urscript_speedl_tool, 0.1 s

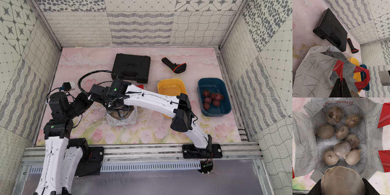R -117 747 374, -6 93 37, 100 4 6, 57. L -237 708 410, 46 37 81, 57 -82 6, 4. Camera 925, 1 87 49, 100 -1 0

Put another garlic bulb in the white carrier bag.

speedl(in_tool([-0.014, 0.005, 0.076, -0.01, -0.03, 0.03]), a=5) # right
rq_move(110) # right
speedl(in_tool([0.000, 0.000, 0.000, 0.00, 0.00, 0.00]), a=5) # left
rq_move(254) # left
